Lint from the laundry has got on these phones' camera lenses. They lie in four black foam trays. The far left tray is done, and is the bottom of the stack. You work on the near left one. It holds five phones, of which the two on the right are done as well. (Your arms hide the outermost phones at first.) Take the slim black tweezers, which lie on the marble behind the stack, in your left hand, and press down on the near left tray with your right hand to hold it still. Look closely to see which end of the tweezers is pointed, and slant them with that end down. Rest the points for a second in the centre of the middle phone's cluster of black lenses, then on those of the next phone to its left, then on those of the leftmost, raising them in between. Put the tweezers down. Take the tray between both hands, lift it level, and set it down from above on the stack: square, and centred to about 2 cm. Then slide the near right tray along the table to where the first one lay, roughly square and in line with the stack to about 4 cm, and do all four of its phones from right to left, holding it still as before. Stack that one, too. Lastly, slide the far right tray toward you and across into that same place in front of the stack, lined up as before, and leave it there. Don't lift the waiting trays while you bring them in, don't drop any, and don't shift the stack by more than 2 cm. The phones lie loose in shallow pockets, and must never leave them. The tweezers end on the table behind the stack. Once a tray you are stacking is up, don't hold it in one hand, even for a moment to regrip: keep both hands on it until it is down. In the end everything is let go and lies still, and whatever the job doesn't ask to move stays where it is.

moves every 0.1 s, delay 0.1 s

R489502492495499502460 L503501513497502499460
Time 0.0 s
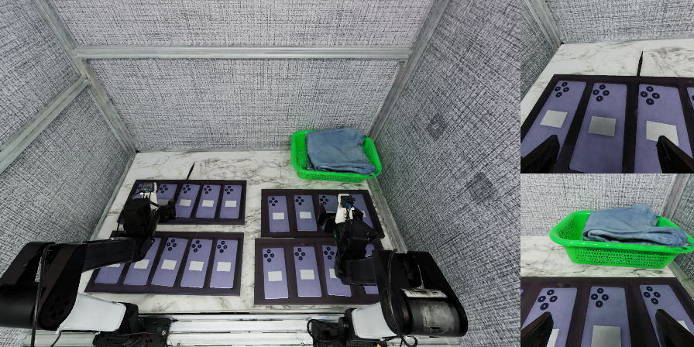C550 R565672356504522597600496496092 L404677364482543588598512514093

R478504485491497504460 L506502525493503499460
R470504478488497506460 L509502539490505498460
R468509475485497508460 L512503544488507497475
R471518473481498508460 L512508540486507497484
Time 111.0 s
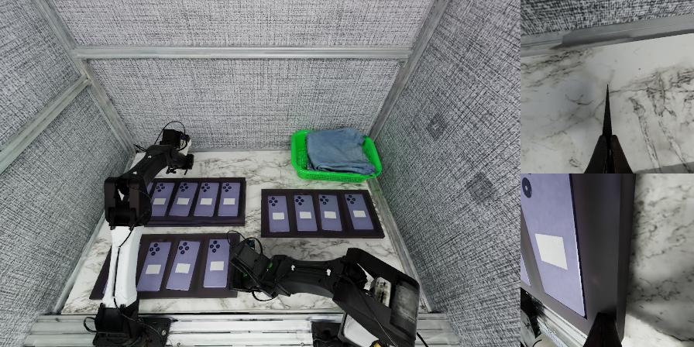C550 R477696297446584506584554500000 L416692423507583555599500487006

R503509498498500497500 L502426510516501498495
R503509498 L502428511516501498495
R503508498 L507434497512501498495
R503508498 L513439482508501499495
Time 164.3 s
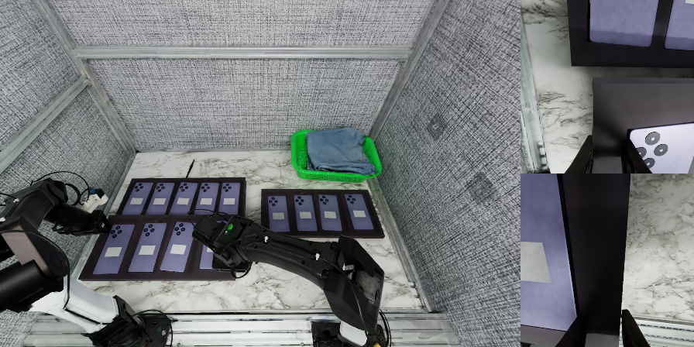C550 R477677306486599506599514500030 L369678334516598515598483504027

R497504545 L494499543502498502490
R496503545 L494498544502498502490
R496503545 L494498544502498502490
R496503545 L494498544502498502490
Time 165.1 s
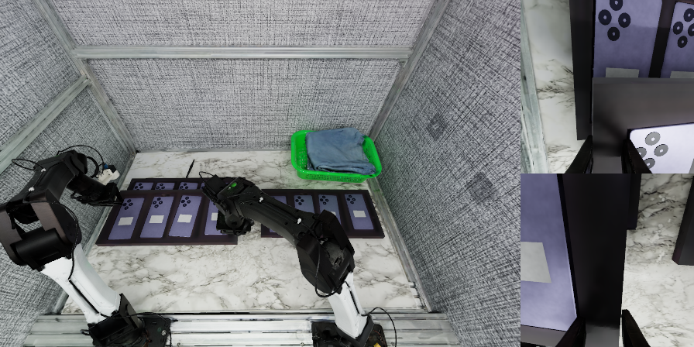C550 R476677334487599507599513501030 L368678361516597516598483505027

R498506542 L495499543
R498506541 L495500541
R498507537 L496501536
R499507526 L497502526
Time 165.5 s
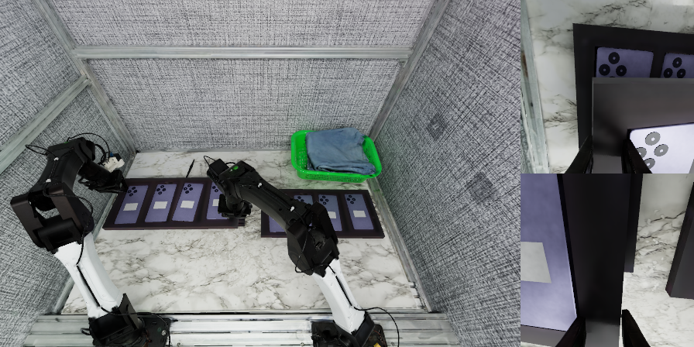C550 R475676348487599508599513501030 L367677375516597517598483505027

R500508520499499499490 L498503520
R499509517 L497504518
R498509518 L496504518
R499511515 L497505513
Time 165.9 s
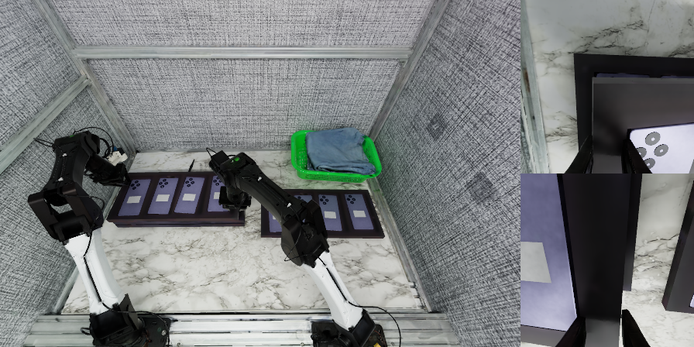C550 R475676354487599507599513501030 L367677382516597517598483505027

R500513511 L498507509
R500513509 L498508508
R499514510 L497509509
R499515510 L496508509
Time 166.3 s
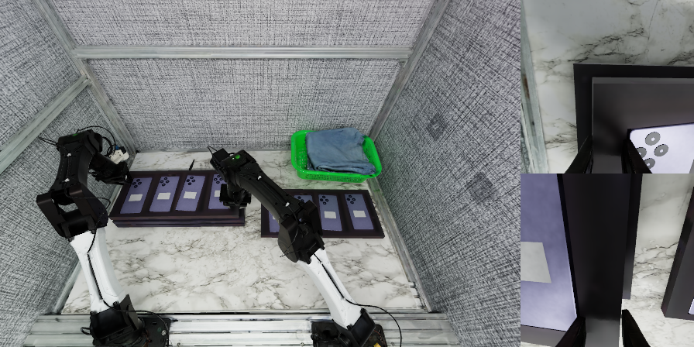C550 R475677357487599507599513501030 L367679384516597517598483505027

R498516508 L496509508500499502490
R498517507 L496510507
R498517507 L496509506
R498516507 L495508504
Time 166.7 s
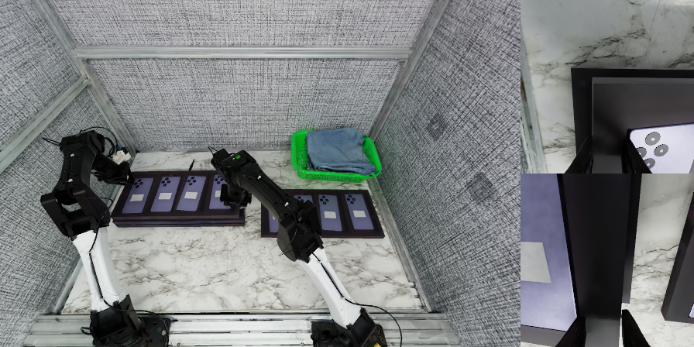C550 R475679357487599506599513501030 L368680385516597516598483505027

R498514506 L496508504
R499512505 L497507504
R498511506 L496504504
R498510506 L496504504
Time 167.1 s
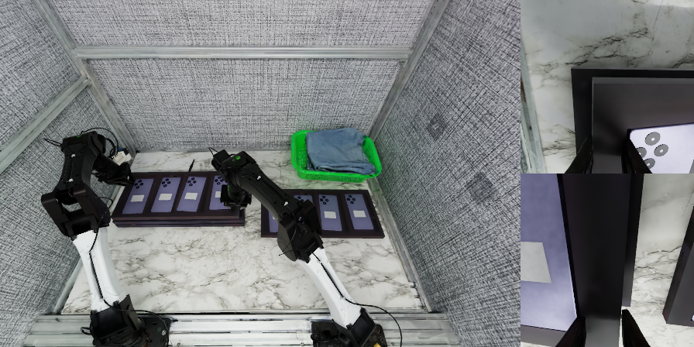C550 R475680358487599506599513501030 L368681385516598515598483505027

R499510506 L496504504
R499509505 L497504503
R499507503 L497503502
R499504501 L498501501
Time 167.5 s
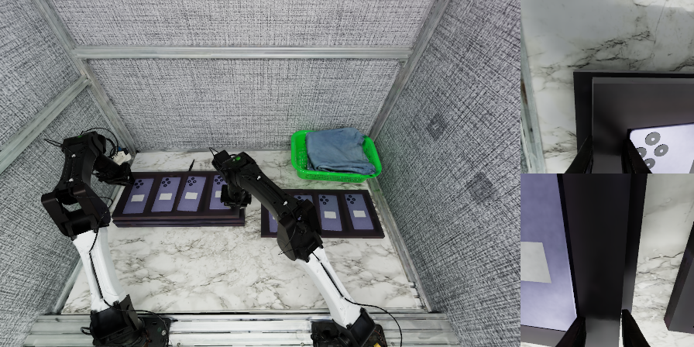C550 R475681359487599507599513501030 L367682386515598516599484505027

R501502500
R502501499
R502501499
R502500498
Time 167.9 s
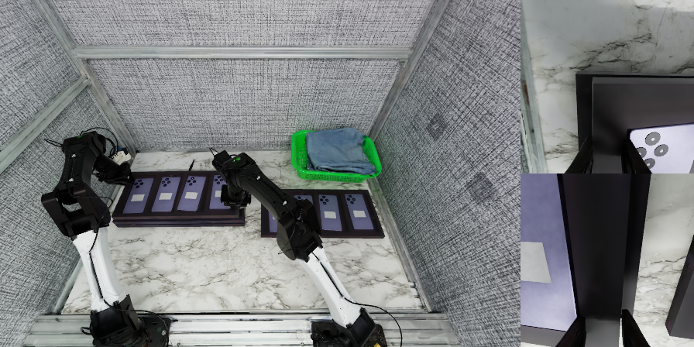C550 R475682360486599507599514502030 L367682386514598517599485506027

R502500499
R502500499
R502500499
hold
R502499500
R502499500
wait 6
R501502500 L500503500
R501505499 L500506499
R501508499 L500509499
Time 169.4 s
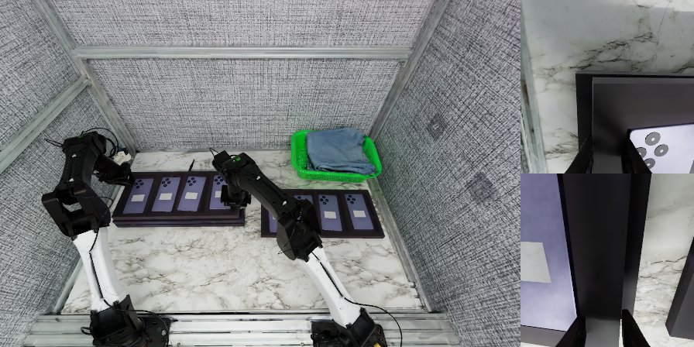C550 R475683360486599507599514502030 L367683386514598516599485506027

R501510499 L500510499
R502505500 L500505499
R501502500 L500502499
R501499500 L500499499
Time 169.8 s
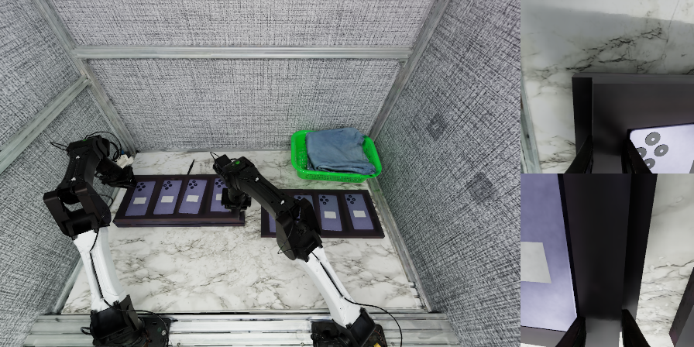C550 R475687359487599506599513502030 L367687386514598515599485506027

R501500499 L501499499
R501501500 L501501499
R501502500 L501502499
R501503499 L501504498
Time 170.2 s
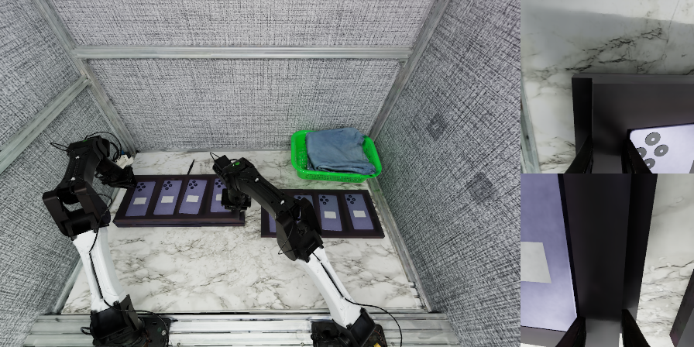C550 R475688359487599507599513502030 L367688386514598516599485506027

R500504499 L501507498
R500504499 L501508497499500500490
R500504498 L500509497
R500504498 L500509496
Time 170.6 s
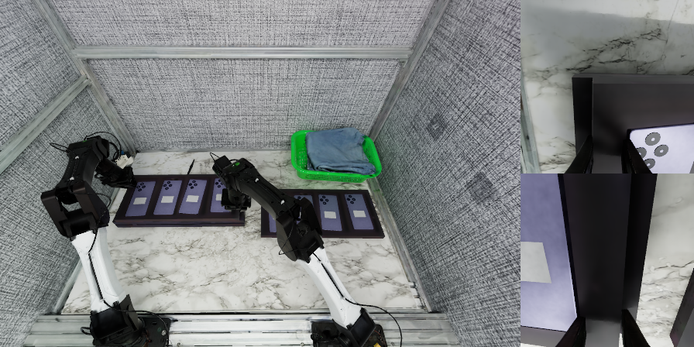C550 R475688359487599507599513502030 L367687386514598516599485506027

R500504498 L500509496
R500505498 L500509496
R500505498 L500509496
R500504498 L500509495
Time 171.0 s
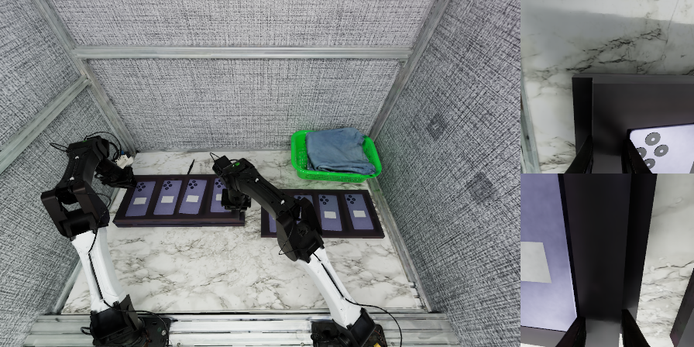C550 R475688359487599508599513502030 L367687386514598517599485506027

R500504498 L501509496
R500504498 L501509496
R500504499 L500509496
R496498499500499504505 L501505497499500497506
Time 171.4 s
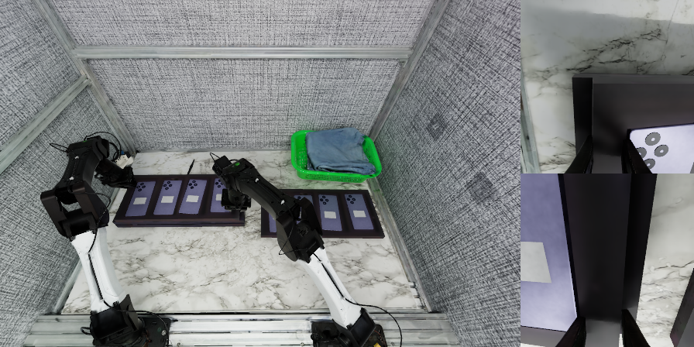C550 R475688359487599508599513502030 L367687386513598517599485506027

R492492500501498509500 L502500500501501495500
R488486500502498513500 L504496503502502493500
R484480501502497517500 L504492505504502491500
R484481501501497519500 L504493504504502487500
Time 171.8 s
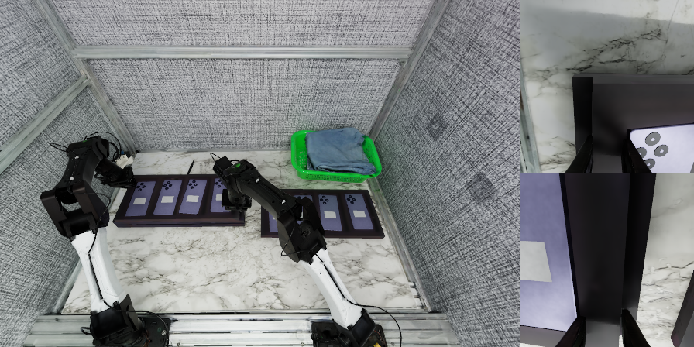C550 R475687359486599510599514502030 L367687386514598516599485505027

R485482501500497522500 L504493504505501484500
R486482501499496523500 L504494504507501481500
R487482501498496524500 L504494504508501479500
R487483501498496521500 L504493504508501482500
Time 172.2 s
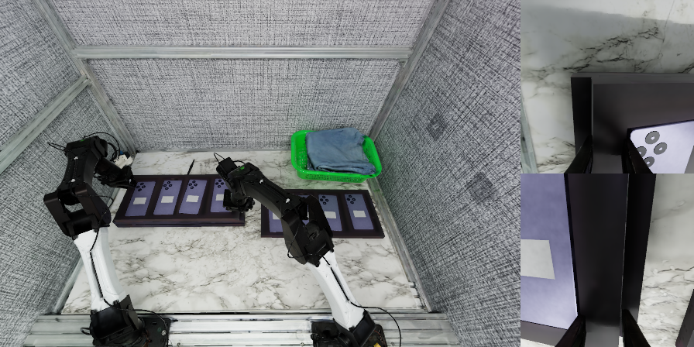C550 R475687359479597512598521502031 L367687386520597515598479506027

R487484500498497518500 L504493506507501486500
R487486501498497515508 L504494505507501489500
R484486499499496513500 L508497505505502491514
R486486499500496511508 L509500504504503493508
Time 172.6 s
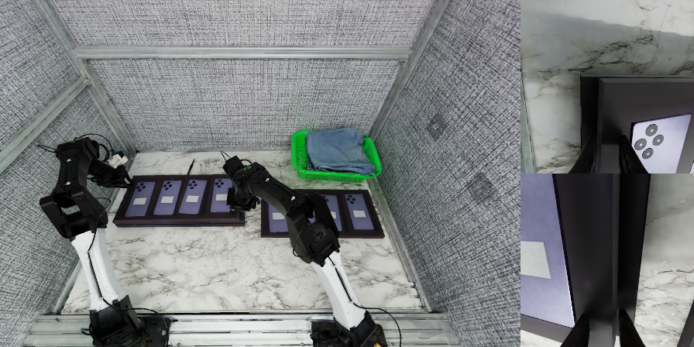C550 R476687360473596510596527500025 L365686386526594520596472507025

R489486499500496509508 L507499504504503495500
R491485499500496508509 L504497503504503496504
R494483499500496507506 L502494503505503498505
R493483500500496507500 L501492504505503498500
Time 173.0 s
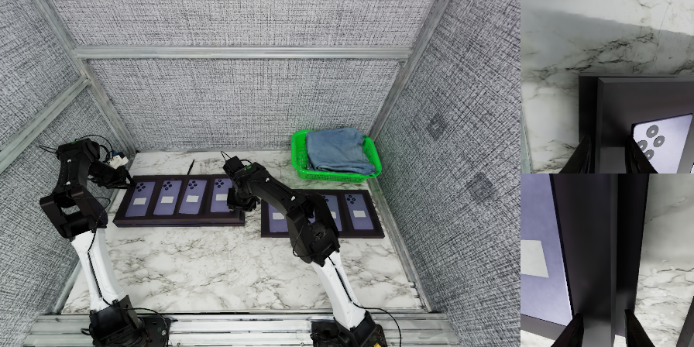C550 R477687359474596509596527500037 L365687386527594519595471507035

R491478501501496507500 L501487504506503499500
R490473502501496507500 L500479504507503500500
R488474503501496508500 L500479504507503500500
R487479502501496508500 L500480504506503500500
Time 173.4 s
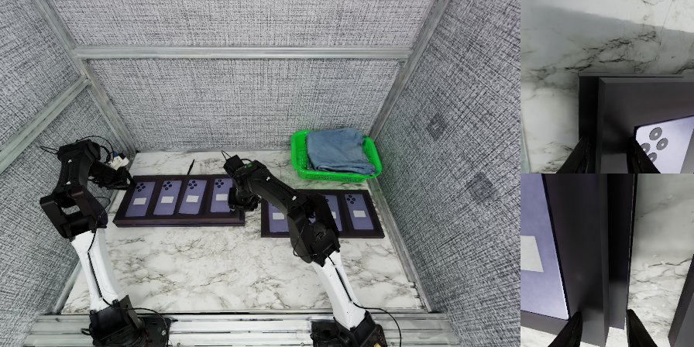C550 R478685359476597509597524500038 L365688386527594519595471507036

R488487500500496508500 L501480505507503500500
R488490499500496508500 L501480505507503499500
R486490500500496509500 L501480504507503499500
R486489501500496509500 L502480504507503499500
